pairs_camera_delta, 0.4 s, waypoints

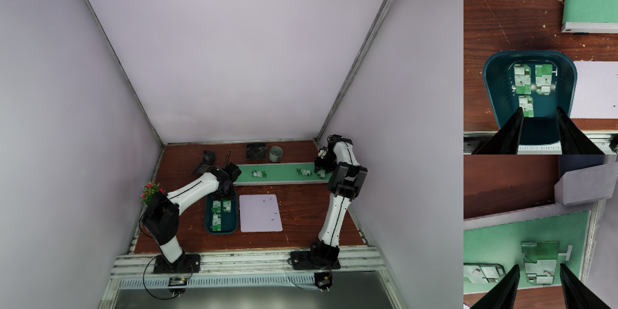R 537 101 1002, 3 64 77, 99 9 -11, 55. L -39 217 843, 2 54 84, 100 -4 0, 47. Camera 898, -3 -64 -77

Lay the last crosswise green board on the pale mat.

R: position x=-1 y=+0 z=+0 grip=-4 | L: position x=-1 y=+0 z=+0 rotation rx=-0.1 ry=+0.0 rz=+0.2 grip=+1
